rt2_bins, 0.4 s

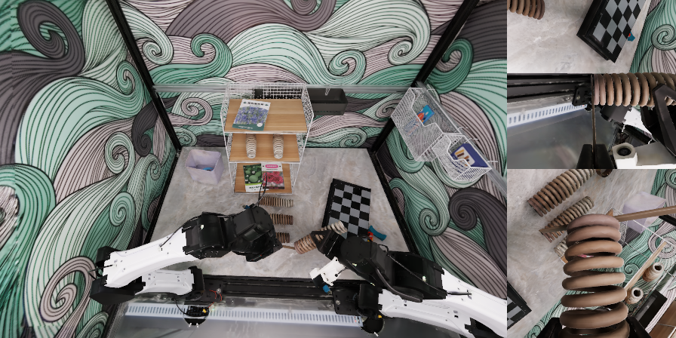R 133 -108 268, 60 51 -62, 13 70 70, 48. L 95 18 290, 18 -66 -73, 25 -69 68, 3. Camera -101 60 897, 61 7 -79, 8 -100 -2

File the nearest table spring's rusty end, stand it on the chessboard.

0 128 127 130 128 128 128 193 135 106 101 132 129 127 255
